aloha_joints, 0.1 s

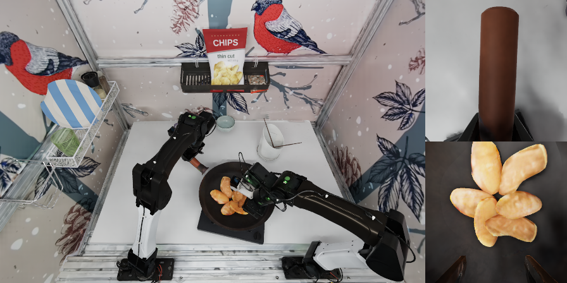R joints 49 76 63 -57 1 -10, 195 -86 148, 22 26 -94, 85 -52 6, 63. L joints -28 122 126 -91 -21 -80, 392 162 182, 20 29 -94, 80 -60 -2, 31. Camera -119 51 884, 64 0 -77, -1 -100 -1
[-0.492, 2.130, 2.202, -1.588, -0.361, -1.400, 0.35, 0.863, 1.330, 1.100, -0.989, 0.019, -0.172, 0.70]

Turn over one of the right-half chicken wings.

[-0.492, 2.130, 2.202, -1.588, -0.361, -1.400, 0.27, 0.826, 1.480, 1.240, -1.052, 0.034, -0.660, 0.71]
